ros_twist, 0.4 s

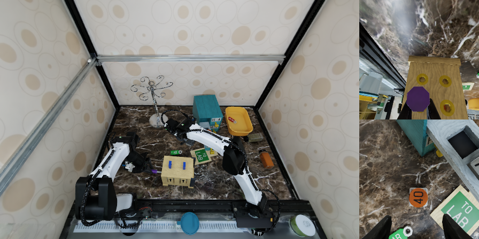R 365 12 124, 50 -24 -83, -47 -88 -2, 64. L 161 217 119, -13 -51 -85, 99 -9 -10, 17. Camera -137 68 883, 65 0 -76, 0 -100 1

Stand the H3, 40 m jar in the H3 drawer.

right_twist: {linear: {x: 0.000, y: -0.005, z: -0.034}, angular: {x: -0.04, y: 0.04, z: -0.01}}
right_gripper: {position: 0.064}
left_twist: {linear: {x: 0.000, y: 0.000, z: 0.000}, angular: {x: 0.00, y: 0.00, z: 0.00}}
left_gripper: {position: 0.000}
